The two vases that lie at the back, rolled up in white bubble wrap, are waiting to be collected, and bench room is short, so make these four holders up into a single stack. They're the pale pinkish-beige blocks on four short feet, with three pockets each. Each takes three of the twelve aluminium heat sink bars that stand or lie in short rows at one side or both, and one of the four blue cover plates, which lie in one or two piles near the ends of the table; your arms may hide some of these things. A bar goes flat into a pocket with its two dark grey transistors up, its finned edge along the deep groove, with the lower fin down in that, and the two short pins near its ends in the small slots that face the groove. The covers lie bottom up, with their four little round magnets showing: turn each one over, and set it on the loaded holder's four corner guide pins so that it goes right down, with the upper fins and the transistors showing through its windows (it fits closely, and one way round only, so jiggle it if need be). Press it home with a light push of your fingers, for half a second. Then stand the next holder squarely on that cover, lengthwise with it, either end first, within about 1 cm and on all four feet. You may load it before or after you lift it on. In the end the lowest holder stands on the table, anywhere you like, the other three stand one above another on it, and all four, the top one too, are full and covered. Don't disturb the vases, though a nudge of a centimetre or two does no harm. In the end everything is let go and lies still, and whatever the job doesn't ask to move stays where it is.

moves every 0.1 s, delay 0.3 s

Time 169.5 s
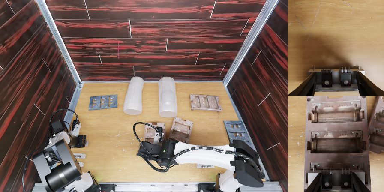C551 R517698323494586551600508498044 L406719341499594533600500503062

R500507500
R500506499
R500506499
R500503500498499499519 L499500500500500501460
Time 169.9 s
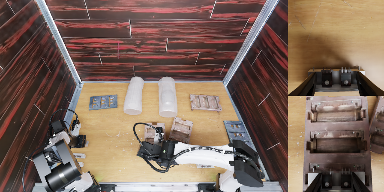C551 R517698323494586551600508499044 L406719341499594533600500503062

R500501500498500499519 L500500500500500500460
R500500500498500499518 L501500499500501500460
R501497499 L501500499500500500460
R501488499 L501500499500500500460
R501478500499500500500
